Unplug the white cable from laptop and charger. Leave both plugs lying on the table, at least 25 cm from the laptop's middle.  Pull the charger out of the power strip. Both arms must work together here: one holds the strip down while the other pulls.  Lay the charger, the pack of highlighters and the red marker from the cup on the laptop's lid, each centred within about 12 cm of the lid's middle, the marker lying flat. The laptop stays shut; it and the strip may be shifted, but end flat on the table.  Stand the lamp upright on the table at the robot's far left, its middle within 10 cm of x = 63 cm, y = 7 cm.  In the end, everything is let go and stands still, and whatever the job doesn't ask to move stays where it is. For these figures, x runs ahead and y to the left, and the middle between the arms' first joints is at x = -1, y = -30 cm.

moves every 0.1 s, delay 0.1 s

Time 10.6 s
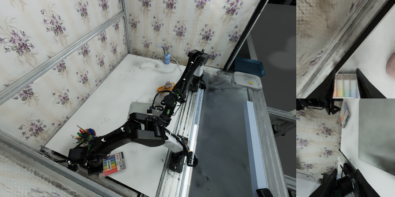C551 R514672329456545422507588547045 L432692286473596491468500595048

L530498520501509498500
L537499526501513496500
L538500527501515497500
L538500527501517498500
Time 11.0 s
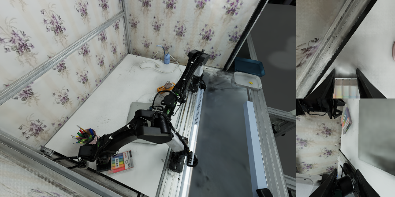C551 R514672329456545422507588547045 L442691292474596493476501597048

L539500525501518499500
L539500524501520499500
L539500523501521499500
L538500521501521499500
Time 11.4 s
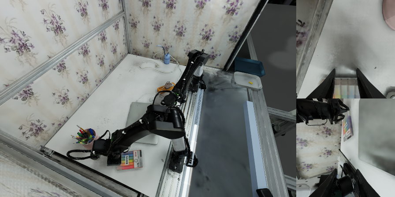C551 R514672329456545422507588547045 L455691298474597497492501600048

L537500519501521500500
L534501516501519500500
L530501514501518500500
L517488511501513499500
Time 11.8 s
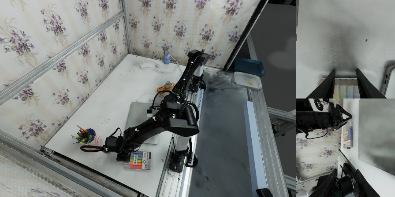C551 R514672329456545422507588547045 L466691302474596502509501600048

L507475508501509499500
L512473505497504495540
L521476502493500492540
L533486499490498488529
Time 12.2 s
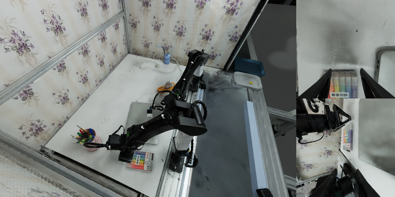C551 R514672329456545422507588547045 L470686304476597502516502599087

L538493496489496486508
L536496493489494487500
L526497494492495491500
L523498494493495492500
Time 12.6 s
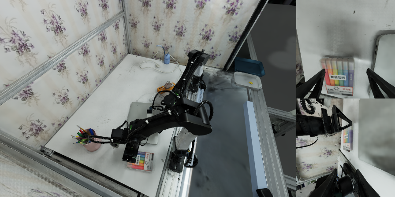C551 R514672329456545422507588547045 L479684304487599492514510599094

L522498494494496493500
L521498496494497493500
L519498496495497494500
L517498497495497494500
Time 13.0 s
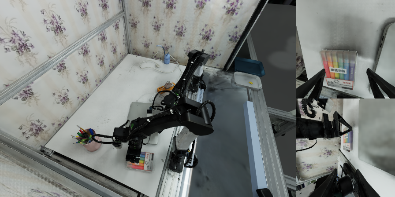C551 R514672329456545422507588547045 L483684303492599488512513598094

L517498496495497494500
L516498497495497495500
L516498497495497495500
L513498497496498496500
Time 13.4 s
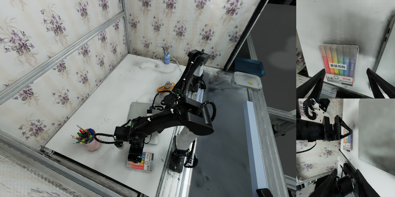C551 R514672329456545422507588547045 L486684303496599484511516598094

L510498497497498497500
L508498497498499498500
L507498498
L506498498
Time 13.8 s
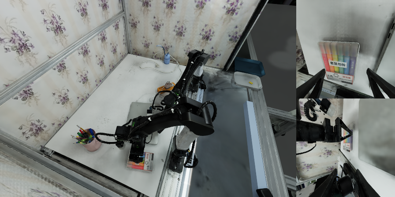C551 R514672329456545422507588547045 L487684303497598483511517598094

L506498498
L505498499
L504499499
L502500500
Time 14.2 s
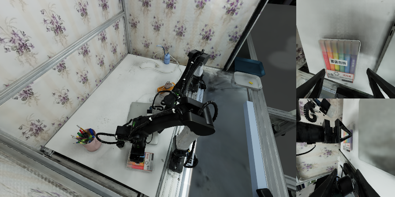C551 R514672329456545422507588547045 L488684302498598482510518598094

hold
hold
hold
L502507494500502500500
L505513488500503500500
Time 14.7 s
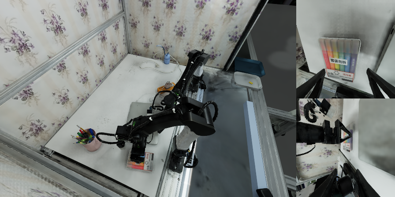C551 R514672329456545422507588547045 L489684302498598482510518598094

L503515487500503500500
L496513487500503502500
L489507489500503503500
L488504488501503503500
